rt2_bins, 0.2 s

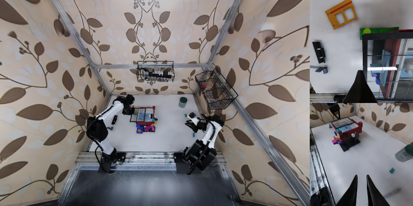R 212 -307 214, 51 65 -56, 79 -61 0, 20. L 343 187 149, 18 3 -98, -5 -100 -4, 0. Camera -140 -64 896, 64 2 -77, 1 -100 -2

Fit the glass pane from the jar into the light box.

0 128 128 128 128 128 128 201 128 118 128 129 128 127 255
